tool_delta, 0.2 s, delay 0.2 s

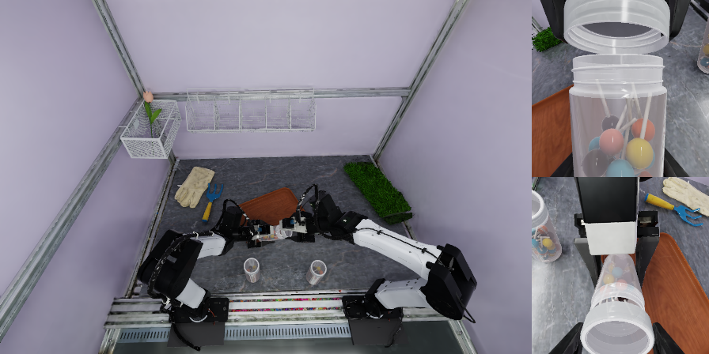R 80 742 358, -73 66 16, -3 -27 96, 56. L 20 812 376, 90 40 18, 5 30 -95, 55. Camera 894, 0 77 64, 100 0 0

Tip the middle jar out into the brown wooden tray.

R478490475502489513487 L498499499501499500486
